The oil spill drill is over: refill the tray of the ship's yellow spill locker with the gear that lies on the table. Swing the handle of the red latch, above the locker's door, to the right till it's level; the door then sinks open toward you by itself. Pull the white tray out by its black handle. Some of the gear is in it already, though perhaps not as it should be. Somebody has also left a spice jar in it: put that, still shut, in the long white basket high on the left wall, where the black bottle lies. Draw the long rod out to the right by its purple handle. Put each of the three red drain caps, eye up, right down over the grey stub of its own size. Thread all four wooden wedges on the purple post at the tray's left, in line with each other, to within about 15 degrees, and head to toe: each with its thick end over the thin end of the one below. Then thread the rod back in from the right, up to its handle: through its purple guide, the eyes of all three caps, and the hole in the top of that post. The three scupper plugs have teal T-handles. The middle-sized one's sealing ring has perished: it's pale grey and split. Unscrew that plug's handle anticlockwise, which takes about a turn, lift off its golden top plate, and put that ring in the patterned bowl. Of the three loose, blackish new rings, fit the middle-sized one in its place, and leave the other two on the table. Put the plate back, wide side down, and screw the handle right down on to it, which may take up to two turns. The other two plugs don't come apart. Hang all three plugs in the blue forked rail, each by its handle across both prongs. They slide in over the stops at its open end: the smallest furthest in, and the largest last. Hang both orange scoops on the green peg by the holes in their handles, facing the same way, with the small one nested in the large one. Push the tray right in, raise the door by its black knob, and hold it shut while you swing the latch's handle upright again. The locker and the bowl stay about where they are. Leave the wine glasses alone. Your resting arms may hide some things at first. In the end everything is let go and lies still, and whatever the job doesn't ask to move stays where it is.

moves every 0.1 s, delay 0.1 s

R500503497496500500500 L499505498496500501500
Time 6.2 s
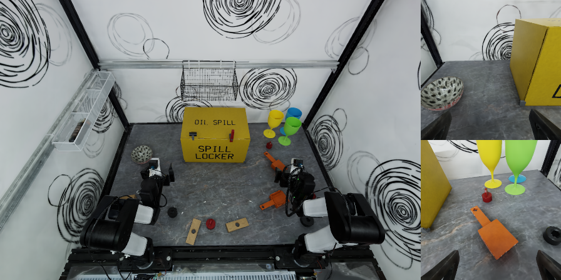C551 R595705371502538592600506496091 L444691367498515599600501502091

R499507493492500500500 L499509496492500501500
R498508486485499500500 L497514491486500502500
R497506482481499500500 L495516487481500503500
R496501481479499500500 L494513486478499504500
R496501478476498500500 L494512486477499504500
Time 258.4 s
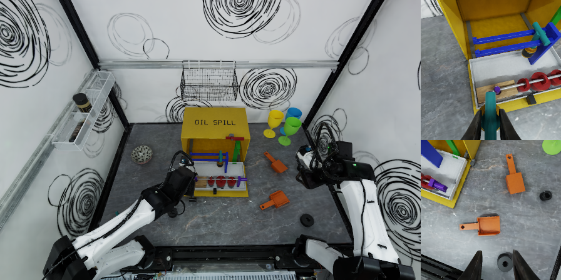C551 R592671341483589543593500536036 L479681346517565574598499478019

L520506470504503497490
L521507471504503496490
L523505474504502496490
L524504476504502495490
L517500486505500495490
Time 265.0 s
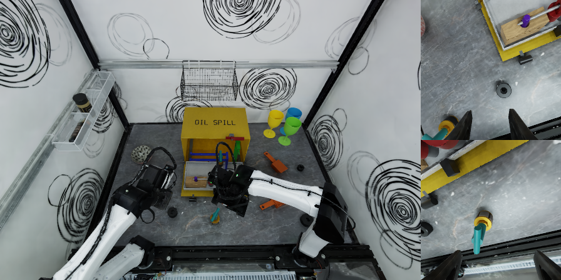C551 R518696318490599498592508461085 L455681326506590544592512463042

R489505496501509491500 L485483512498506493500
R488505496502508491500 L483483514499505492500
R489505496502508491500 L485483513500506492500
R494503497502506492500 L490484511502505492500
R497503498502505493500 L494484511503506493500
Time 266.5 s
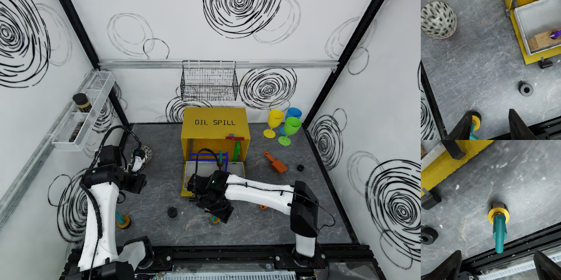C551 R506699315498600498587501450085 L433672335511590542595502470042

R503500501 L503492507504502495500
L505492507503503496500
L506492507503503496500
L506492506503503496500
L507493506503503496500
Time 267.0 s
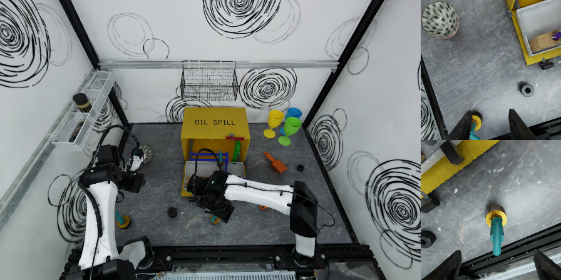C551 R507699315500600500587500450085 L432672336511590542595502470042

L507493505503503496500
L506494505503502496500
L504496503502502497500
L502498502
L501498501
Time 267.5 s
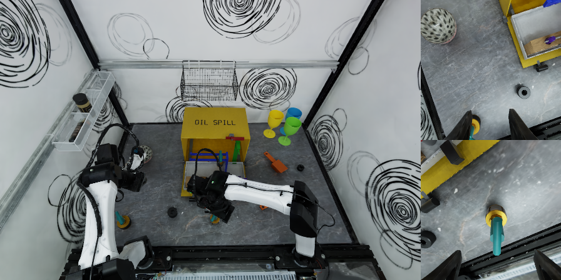C551 R507699315500600500587500450085 L433670337515589544595500468042

L500499501
hold
hold
hold
hold
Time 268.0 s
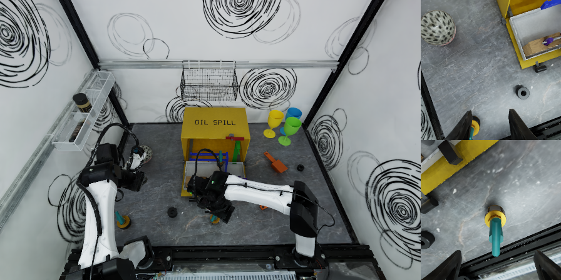C551 R507700315501600500587499450085 L434670337516588544595499468042

hold
R498503500
R497507500500501501500
R496514501500501502500
R495517501
R494517501500501503500
R494515501
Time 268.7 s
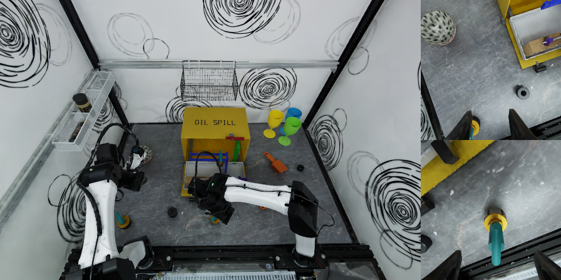C551 R507703315500600500587500450085 L434670337516588544595499468042

R495514500499501502500
R496512500
R497511500
R498511499
R501511498498501499500
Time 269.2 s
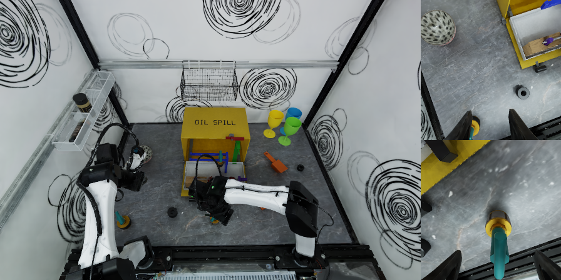C551 R507707315498600501586502450085 L434670337516588544595499468042

R502511498497501498500
R502509498497501498500
R501508498498501498500
R501508499498501498500
R501508499498501498500
R501508499498500498500
R501508499
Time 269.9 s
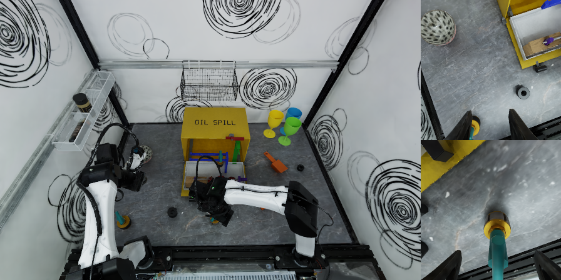C551 R507709315498600500586501449085 L434670337516588544595499468042

R501506499
R501503500
hold
hold
hold
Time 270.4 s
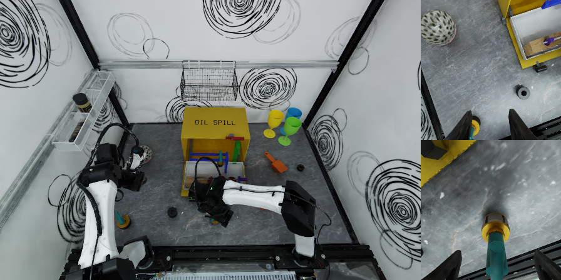C551 R507710314500600499586499449085 L433670337516588544595499468042

R500500500500500500485
R500501501500500500485
R500501501500500500460
R500501501500500500460
R500501500500500500468
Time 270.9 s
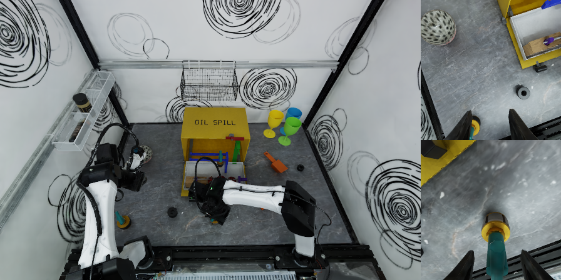C551 R507710314500600499586499449046 L433670337516588544595499468042

R500501500500500500488
hold
hold
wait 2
R500500500500477500500
R500500500500454500500
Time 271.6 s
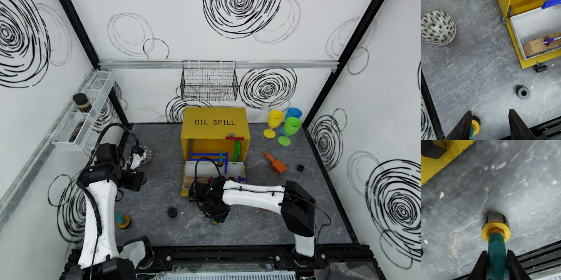C551 R507711314500600499587500451024 L433670337516588544595499468042

R500500500500435500500
R500499500500425500500
R500499500500420501500
R500498500501417501500
R500498500501416501500
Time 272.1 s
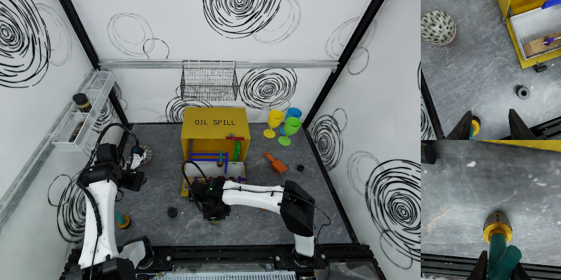C551 R507711314500600498597500524024 L433670337516588544595499468042

R500498501501415501500
R499497501500415502500
R499497501500414502500
R499497501500414502500
R499497501501415502500
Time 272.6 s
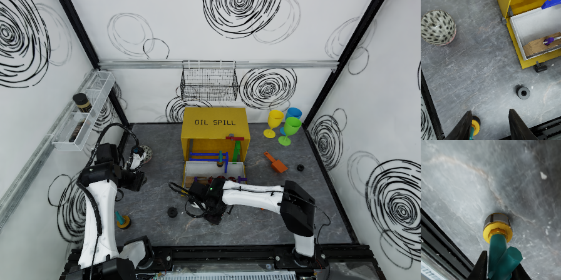C551 R507711314501600499532501595024 L433670337516588544595499468042

R499497501501415502500
R499497501500415502500
R499497501500415502500
R499497500500415502500
R499497500500415501500
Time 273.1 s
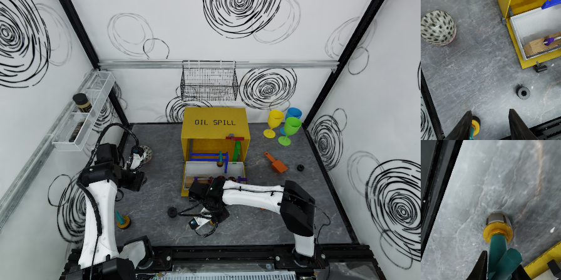C551 R507711314501600499437501578024 L433670337516588544595499468042

R500497500500415501500
R500497500500438501538
R500497500500461501538
R500497500500479500519
R500497500500489500500
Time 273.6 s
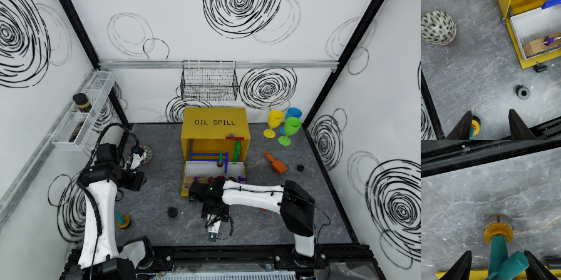C551 R507711314500600500401500512061 L433670337516588544595499468042

R500497500500494500500
R500497500500496500500
R500497500499519500519
R500497500499542500519
R500497500499561500518
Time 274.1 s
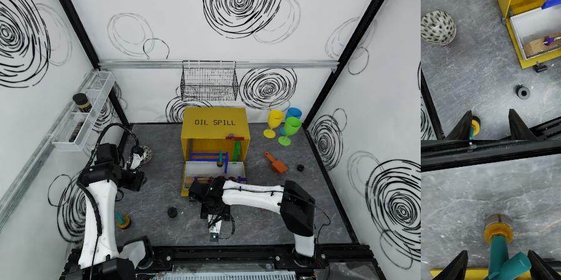C551 R507711314500600499401500512075 L433670337516588544595499468042

R500497500499572500509
R500497500499577500505
R500497500499580500500
R500497500499581500500
R500497500499581500500
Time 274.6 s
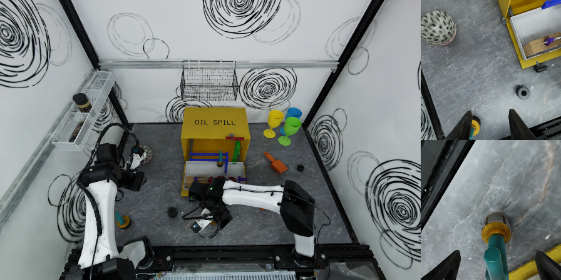C551 R507711314500600500433501574088 L433670337516588544595499468042

R500497500499582500500
R500497500499582500500
R500497500500582500500
R499497500500582500500
R499497500500582500500
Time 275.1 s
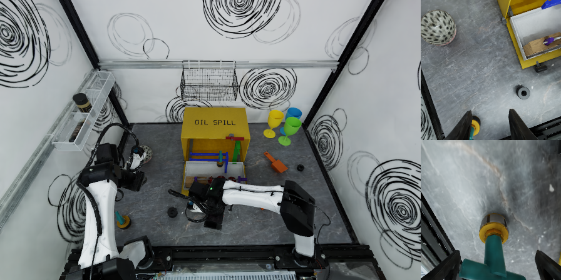C551 R507711314501600499528500596088 L433670337516588544595499468042

R498497500500582500500
R498497500500582501500
R497497500500582501500
R497497500500582501500
R497497501501582501500
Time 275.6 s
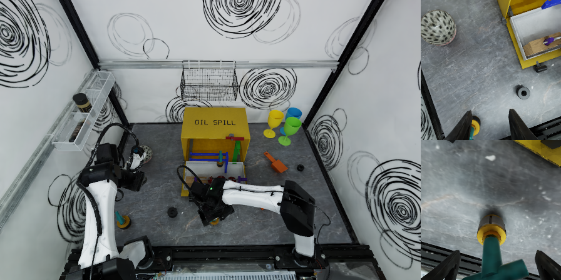C551 R508711314502600498594499534088 L433670337516588544595499468042

R497497501501560501500
R497497501501538501500
R497497501501521501500
R496497501501513502500
R497497501501508502500
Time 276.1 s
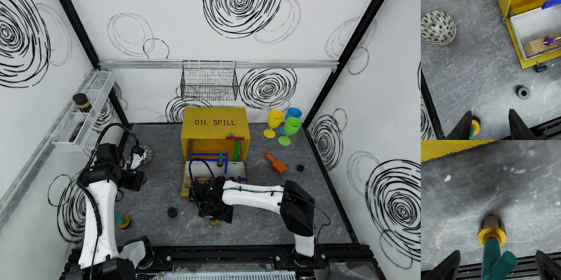C551 R508711314502600498598498479088 L433670337516588544595499468042

R497497502501506502500
R497497502501504502500
R497498501
R497498501
R498497501
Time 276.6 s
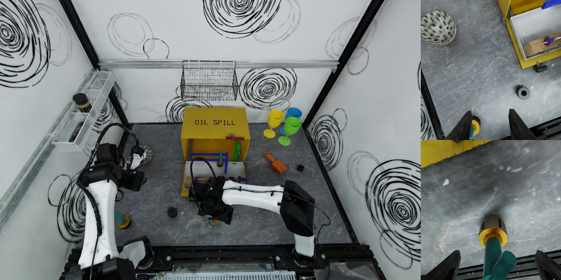C551 R507711314501600498596499473088 L433670337516588544595499468042

R499497501
R499498500
R499498500
R500498500
R500498501
R500498500
R500498500
R500498500
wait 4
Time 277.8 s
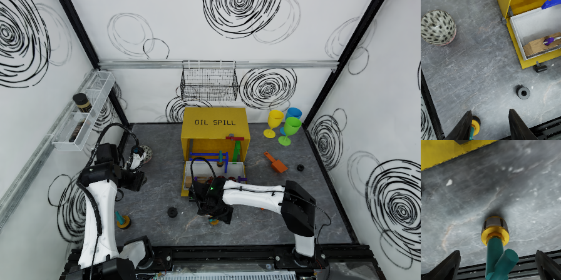C551 R507711315500600499596500472088 L433670337516588544595499468042

hold
R499499498500500499482
R497498496500500499482
R497498496500500499490
R497498497500500499460
R498499497500500499460
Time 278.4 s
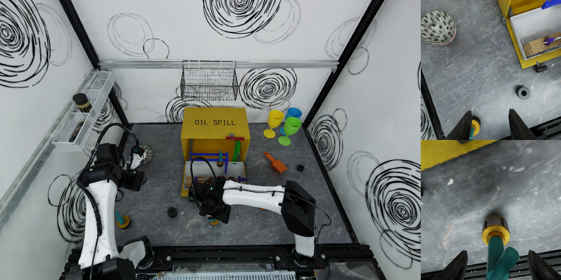C551 R506710314499600499596500473061 L433670337516588544595499468042

R499499498499500499472
R500500498499500499491
R500500498499500499495
R500501498
R500501498
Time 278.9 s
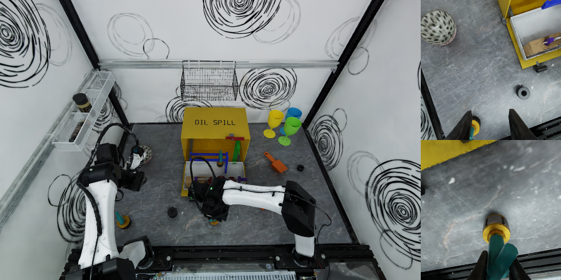C551 R506710314500600499596500473024 L433670337516588544595499468042

R500502498
R500502499500479499500
R500502499500458500500
R500502500500440500500
R500503500500430500500
